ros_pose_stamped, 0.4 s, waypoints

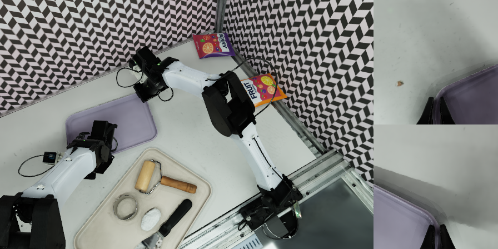R 550 -118 37, 41 30 -86, 24 -95 -21, 8. L 402 186 40, 45 54 -71, 86 -48 17, 9. Camera -3 -5 804, 42 -23 -88, -48 -87 -1
right_pose: {position: {x: 0.5495, y: -0.1176, z: 0.0372}, orientation: {x: -0.960, y: -0.092, z: -0.229, w: 0.133}}
right_gripper: {position: 0.0075}
left_pose: {position: {x: 0.4020, y: 0.1857, z: 0.0398}, orientation: {x: -0.780, y: -0.496, z: -0.362, w: 0.119}}
left_gripper: {position: 0.0086}

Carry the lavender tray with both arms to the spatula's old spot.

right_pose: {position: {x: 0.5648, y: -0.1138, z: 0.0766}, orientation: {x: -0.945, y: -0.096, z: -0.278, w: 0.140}}
right_gripper: {position: 0.0000}
left_pose: {position: {x: 0.4090, y: 0.1887, z: 0.0732}, orientation: {x: -0.763, y: -0.496, z: -0.398, w: 0.116}}
left_gripper: {position: 0.0000}
